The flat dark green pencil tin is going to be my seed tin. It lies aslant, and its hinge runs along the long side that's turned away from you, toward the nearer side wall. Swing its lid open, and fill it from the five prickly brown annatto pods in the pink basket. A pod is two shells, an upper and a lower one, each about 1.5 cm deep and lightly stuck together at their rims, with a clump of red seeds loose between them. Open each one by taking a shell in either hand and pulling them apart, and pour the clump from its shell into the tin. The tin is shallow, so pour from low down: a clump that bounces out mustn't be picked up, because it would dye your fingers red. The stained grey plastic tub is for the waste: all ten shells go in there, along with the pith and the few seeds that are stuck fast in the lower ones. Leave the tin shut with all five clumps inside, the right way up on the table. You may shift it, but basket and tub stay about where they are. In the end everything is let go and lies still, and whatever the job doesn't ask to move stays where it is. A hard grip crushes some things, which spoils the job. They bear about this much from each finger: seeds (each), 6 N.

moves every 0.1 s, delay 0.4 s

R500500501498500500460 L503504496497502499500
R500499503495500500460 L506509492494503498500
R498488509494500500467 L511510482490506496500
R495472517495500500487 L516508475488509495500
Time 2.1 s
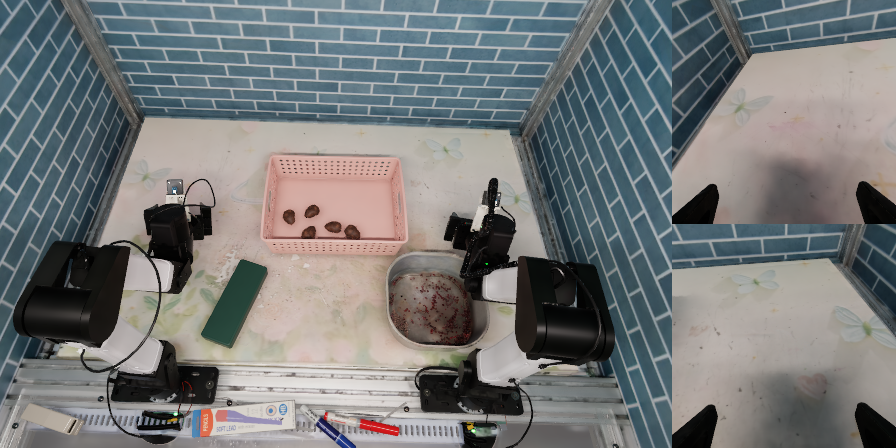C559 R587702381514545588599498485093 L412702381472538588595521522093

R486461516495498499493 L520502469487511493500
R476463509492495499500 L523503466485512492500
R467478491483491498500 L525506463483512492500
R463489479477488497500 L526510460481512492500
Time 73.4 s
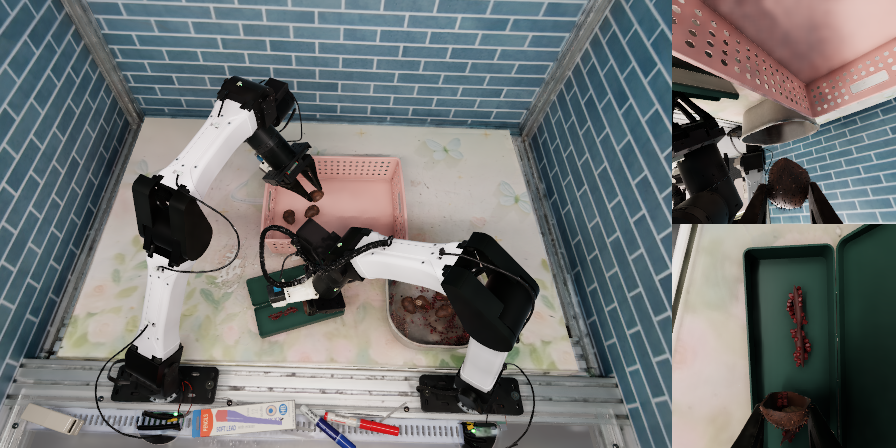C559 R490711326465593487470502595029 L493672370562574474556482580029

R503496499499500499500
R507491498499500498500
R516478500498506496500
R525466504498512495500
R536451510500525495500
R546443516501536495500
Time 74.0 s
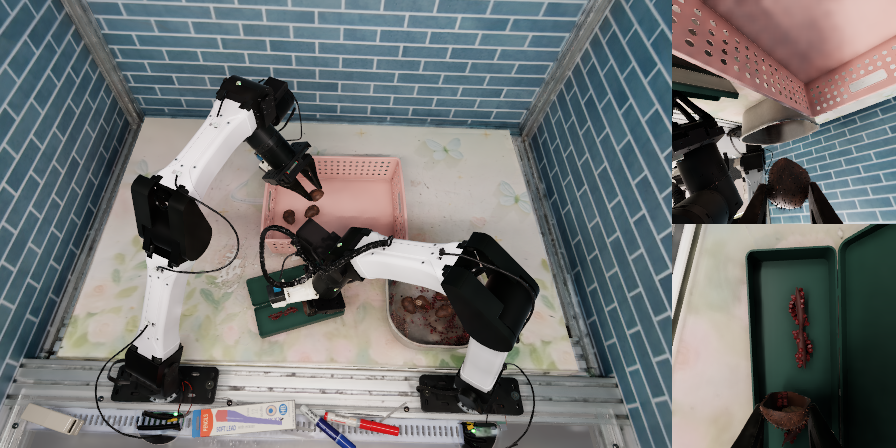C559 R490711325465593486469503595029 L493672371562574474556481580029

R555447520502545494500
R560455520501550493500
R566469520500552493500
R570479520499553493500
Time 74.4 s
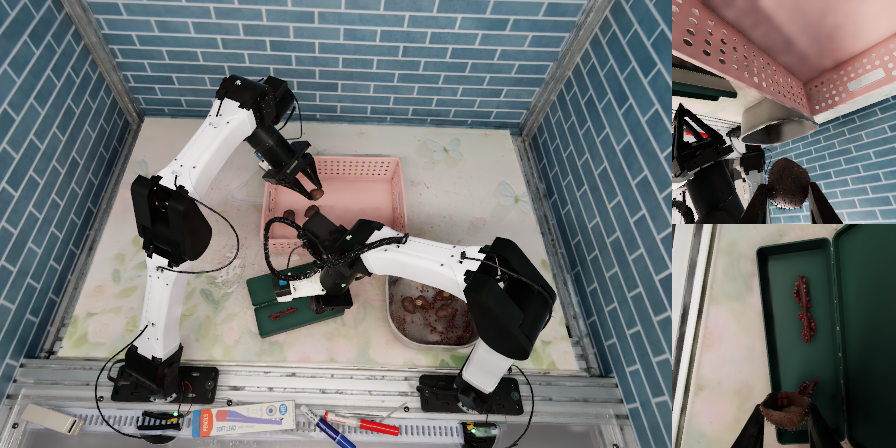C559 R495701325466593487480506598029 L493671371562574475556480580029

R574490522500555494500
R575499522500556495500
R567513521501553497500
R557522521503550499500
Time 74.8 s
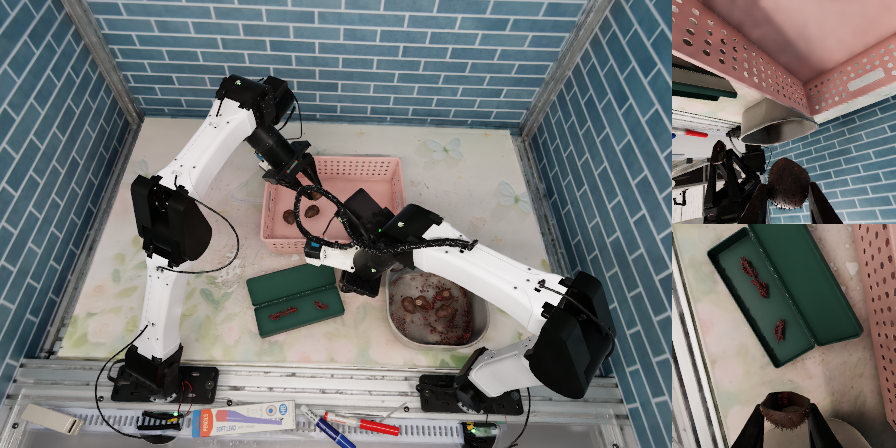C559 R511686332465594505524504597029 L493671371562574475556480580029

R543539518504539500500
R532549519506530501500
R526552516506520500500
R523548515506513500500
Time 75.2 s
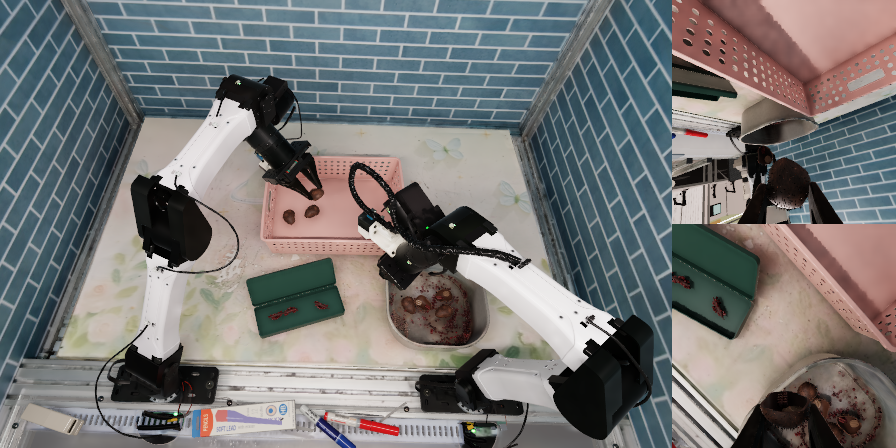C559 R532685337475595520570504572029 L493671371562574475556480580029

R517533513506509500520
R514524510505506499520
R511506507503503498513 L502503501504503500500
R511494504501502497500 L504504503508506500500
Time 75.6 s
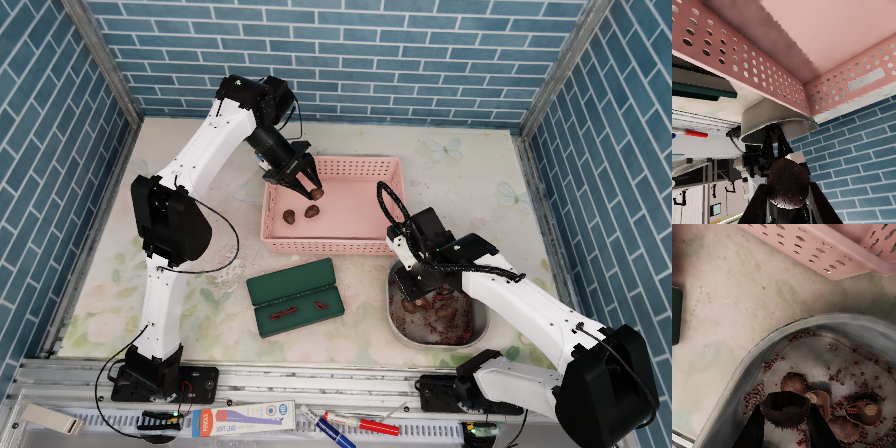C559 R543702337482596522586504551029 L493671371562574475556480580029

R513473509501502497500 L514507501520516501500
R515455516502504498500 L524509499530525501500
R520444533507508500500 L539511490541537502500
R525446541508512501500 L548508486550544501500
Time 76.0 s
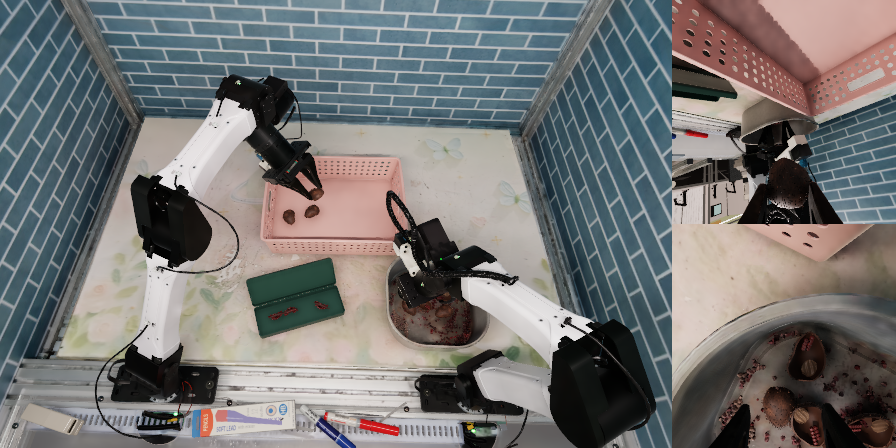C559 R547709338484596523589504546048 L493671371562574475557479580029

R535463549508516501500 L552504486556548500500
R540477556507518500500 L554502489559550499500
R545488560507520500500 L556502494561550499500
R545489566509520500500 L558503496562550499500
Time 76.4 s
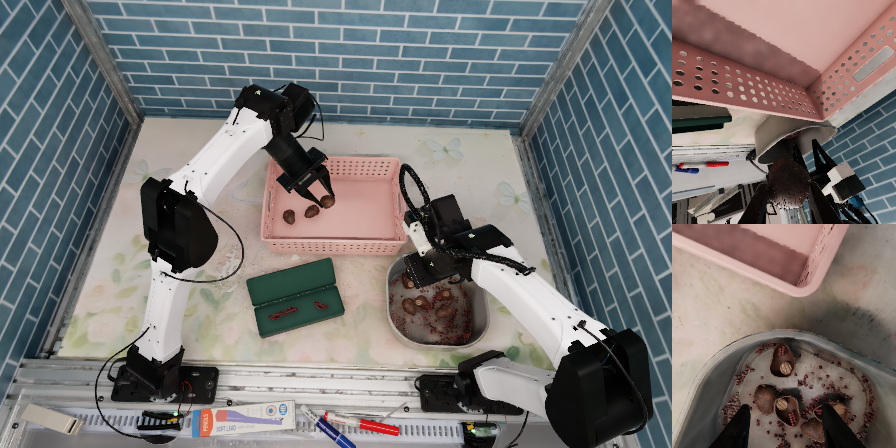C559 R550695346484595528591503541048 L501676367554581479575464555029

R541487563510518500500 L561502497563549499500
R536486557510516499500 L563498497564549498500
R526487541509512499500 L566493497566547496500
R519489528507509499500 L569489496567546494500
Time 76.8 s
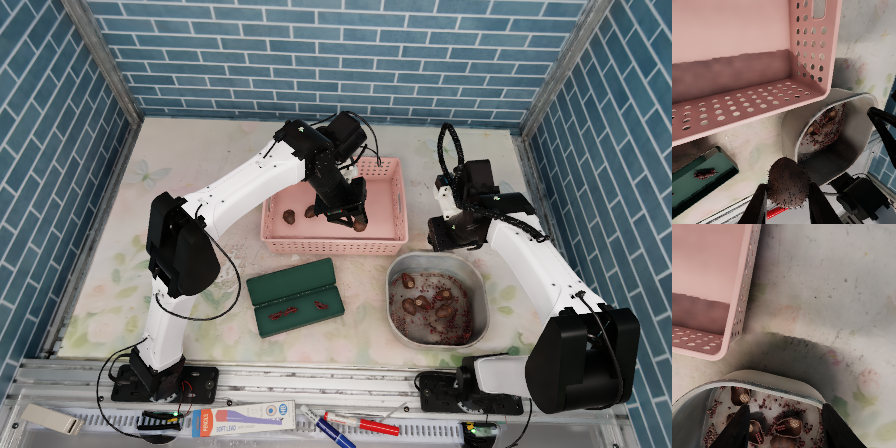C559 R563689362490593534598503522048 L518680357547588494587452487029

R514491516506507498500 L566491496565542493500
R511491512505505498500 L564493497562538492500
R510492509505505498500 L554505499552529491500
R510492509505505498500 L548517500544521491500
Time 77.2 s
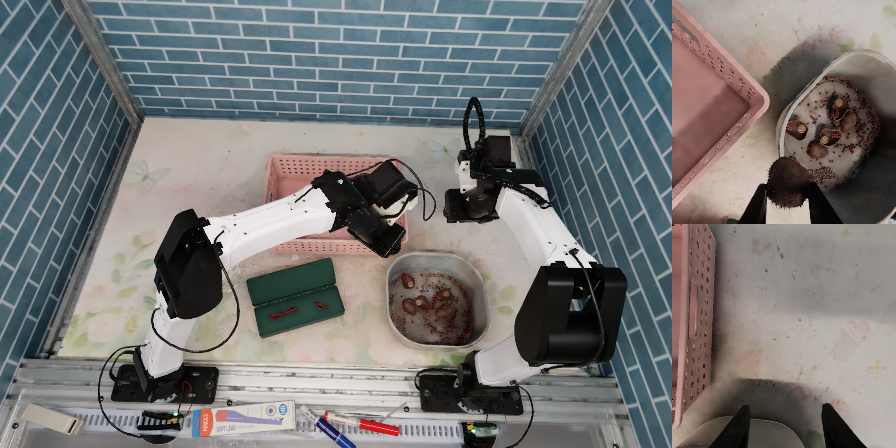C559 R572688376494592539600503510048 L535688348548586514562477425029

R510492509505505498500 L543534500530513493500
R510492509505505498500 L539548498520507495500
R508493508504504498500 L533542497512503496500
R506494506503503499500 L527531497508501495500
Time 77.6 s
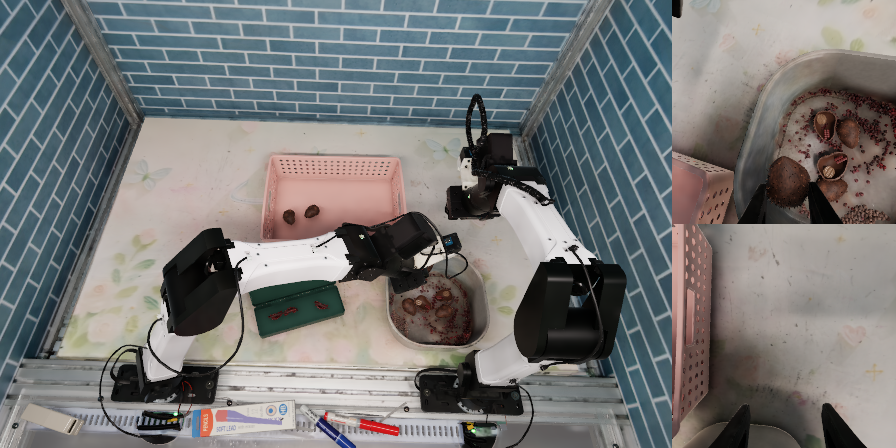C559 R573688377494592540600503508048 L550694341560574530523519405029

R503496503 L518510501506500494518
R502498501 L514494505506499493518
L506475509505499494511
L499463512504499495500
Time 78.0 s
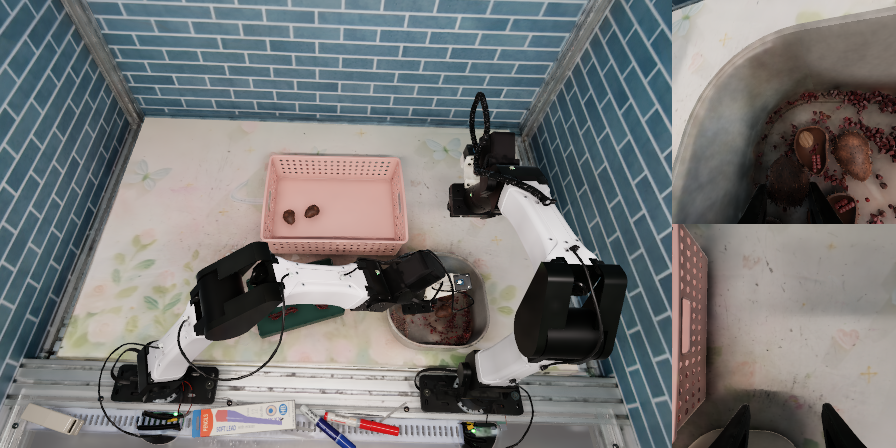C559 R574686379496590542600502506048 L559712338562571534512534407029

L492442516503500495500
L487418519503500494500
L478411529503498493500
L472416533502497494500
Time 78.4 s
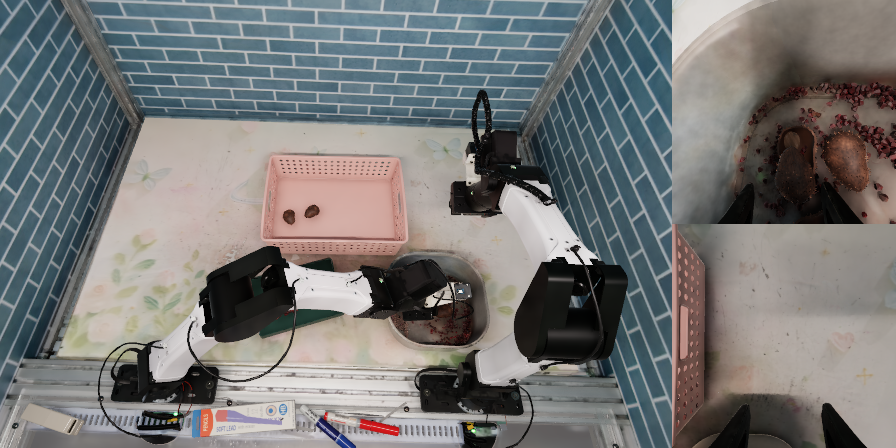C559 R575686379497590544600502504048 L559716337561572534510535407046

L457444536498495500500
L446471537494493506500
L438488539490490510500
L436492540488488511500
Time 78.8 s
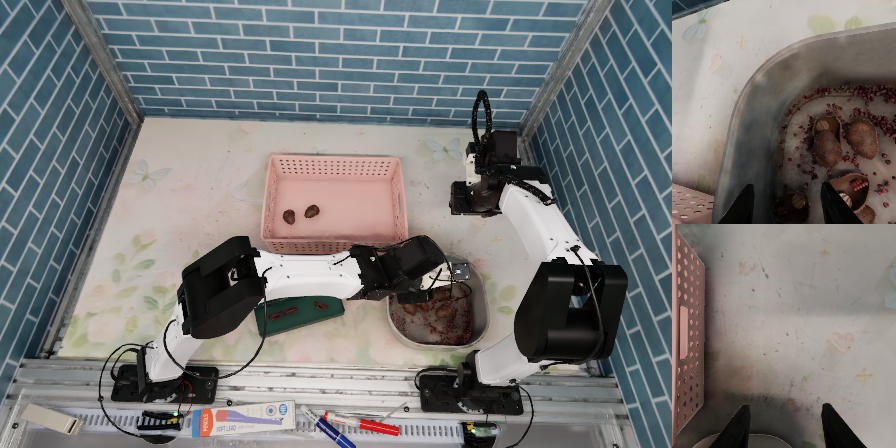C559 R575686379497590544600502504048 L553698342560571535512536407046

L437489540486488509500
L437486539486487508500
L437488538484487507500
L437493536483487507500
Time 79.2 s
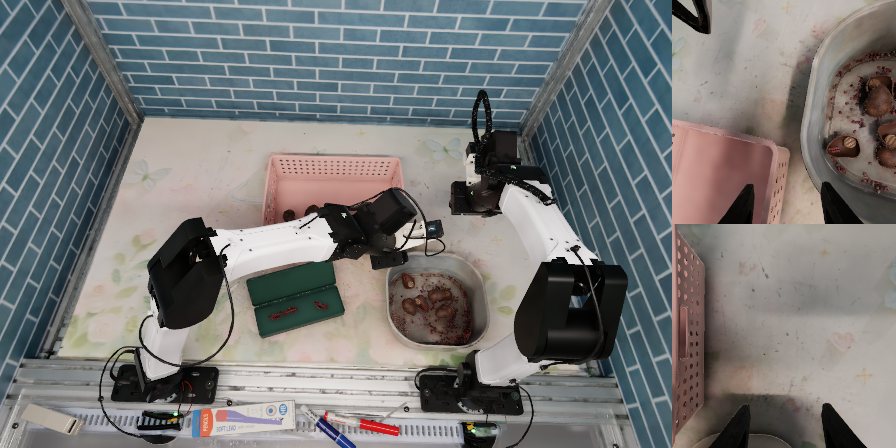C559 R575686379497590544600502504048 L536691356550579536519531407046

L441502537482486505500
L444514538480486505500
L454531536482487503500
L464540535485488501500
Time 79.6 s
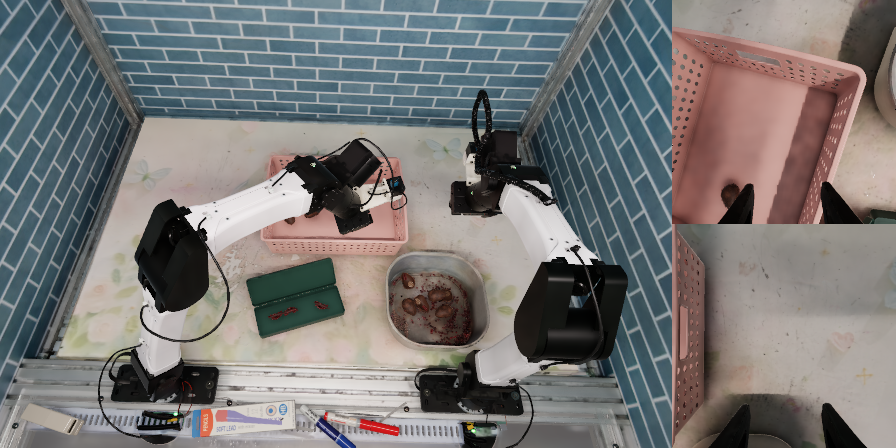C559 R575686379497590544600502504048 L515686371536588531532520408046

L475551523489492500500
L485555517492495499500
L492547509495498499500
L496540505496499499500
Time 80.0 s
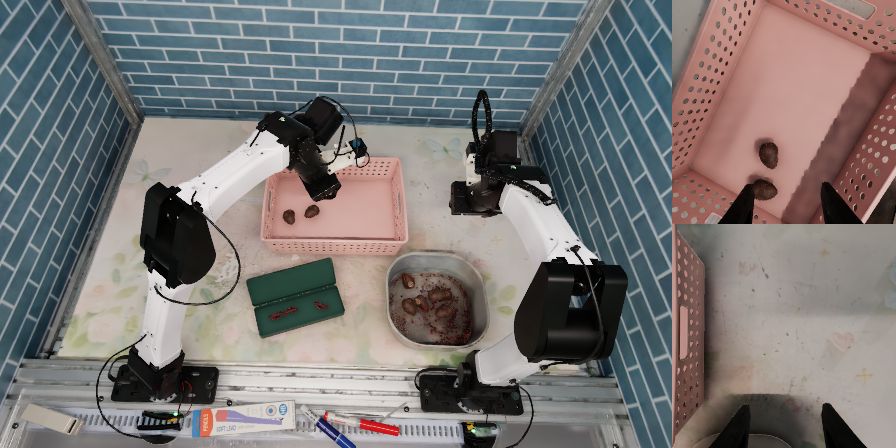C559 R575686379497590544600502504048 L496688386527594523548507413046

L499526505
L501517505
L502512506
L502512505
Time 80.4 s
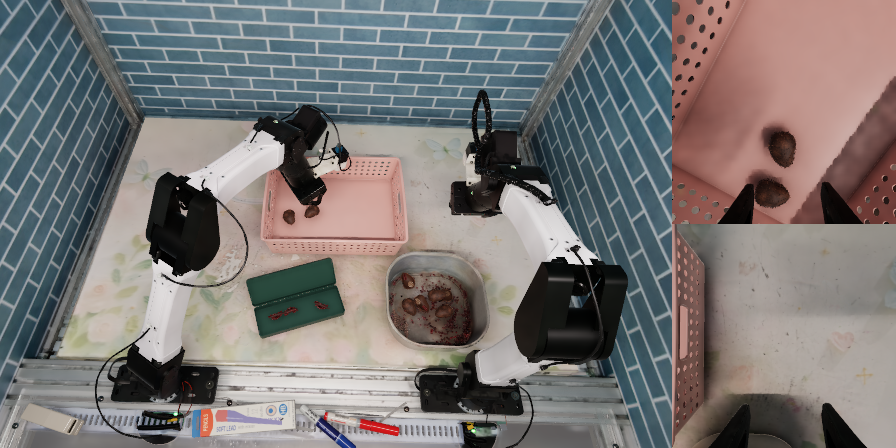C559 R575686379497590543600502504048 L489701390523596514554500416046

L501512504
L501512504
L500511503
L500509502
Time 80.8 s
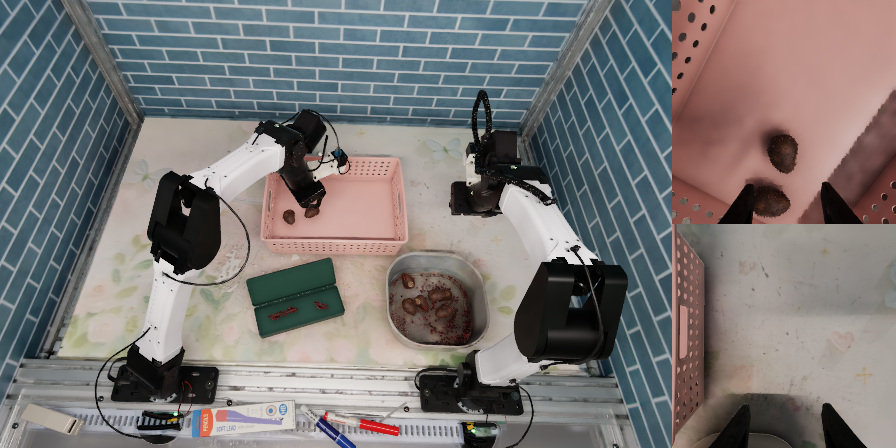C559 R575686379497590543600502504048 L489704390523596514554499416046

L500504501
hold
hold
hold
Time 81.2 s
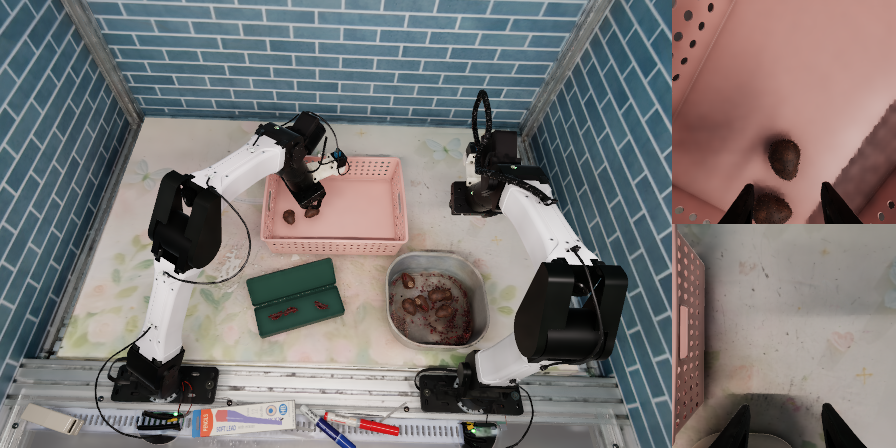C559 R575686379497590543600502504048 L489706390524596513554498416046

hold
L501502502501500499500
L502505504
L502514504
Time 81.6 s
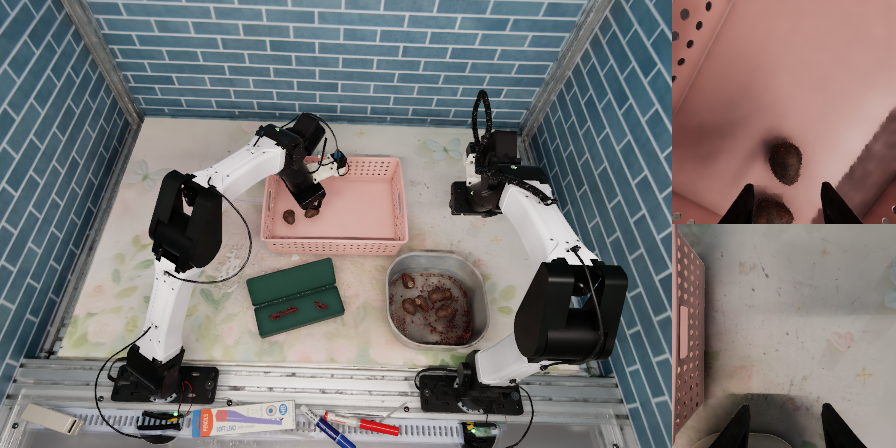C559 R575686379497590543600502504048 L489707391524596514554498416046

L502522505
L500524502
L499522501
L500512501
L501505503501500500500
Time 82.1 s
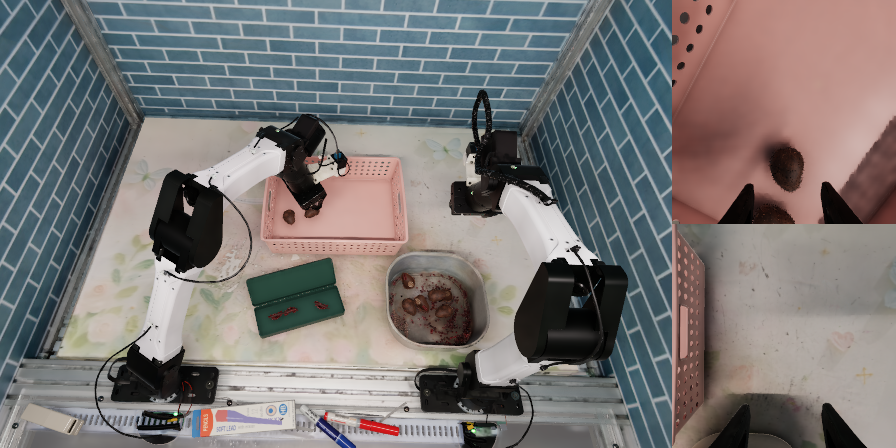C559 R575686379497590543600502504048 L490709391525596514554498416046

L501501503
L501500502
L501499502
L501499503
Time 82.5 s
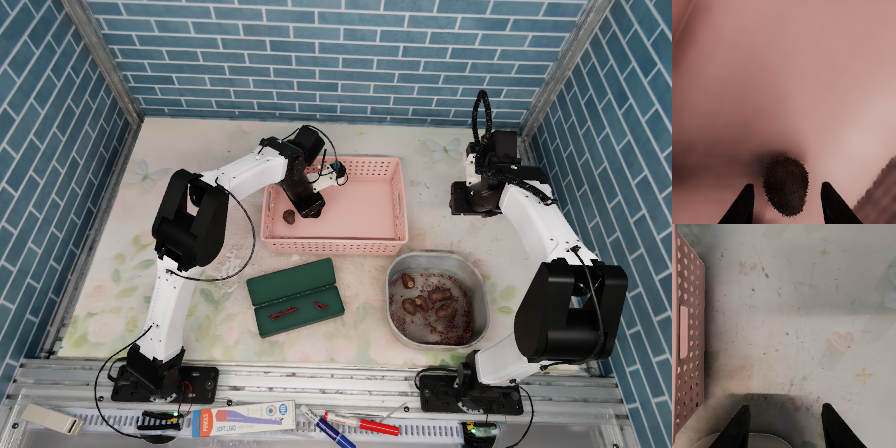C559 R575686379497590543600502504048 L489716391525596513554498416046

L501499502
L501498503
L501497503
L501497503
L501497502
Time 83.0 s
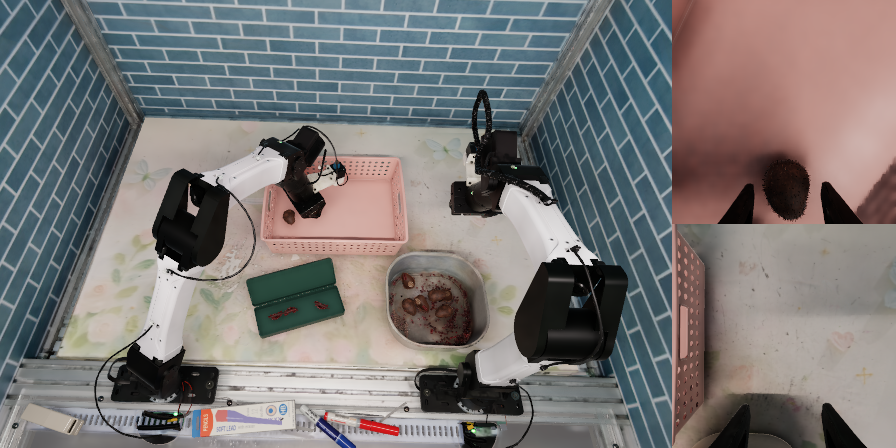C559 R575686379497590543600502504048 L489716391524596513554498416046

L501497502
L500498501
hold
hold
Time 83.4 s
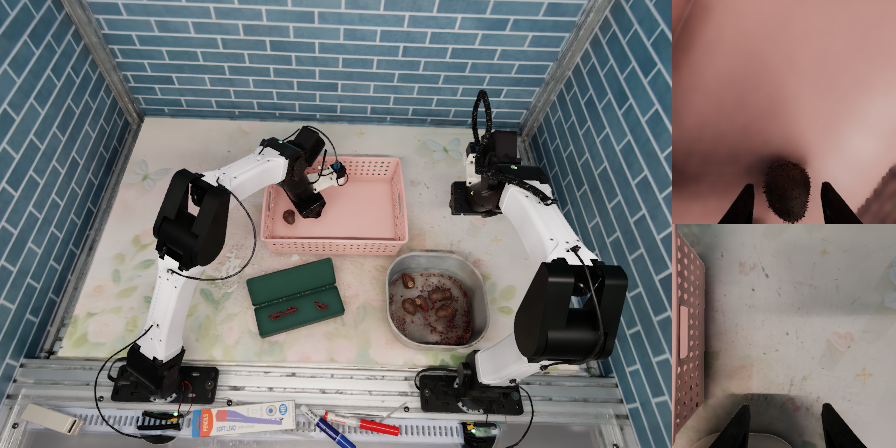C559 R575686379497590543600502504048 L489716391525596513554498416046

hold
R493497504505497501500 L499500499500500500476
R487494507510494502500 L499501499500500500476
R470491506520487504500 L499501499500500500488
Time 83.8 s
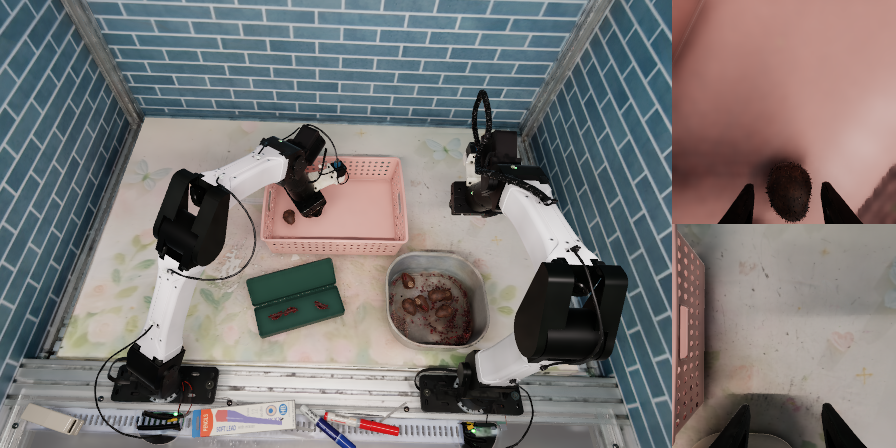C559 R575686379497590543600502504048 L489716392525596514554498416046

R455493502526482506500 L499501498499500500495
R439495496530475508500 L498495495497497500495
R431491496534471510500 L497490492495494500495
R431488496536470511500 L497476489490482498505
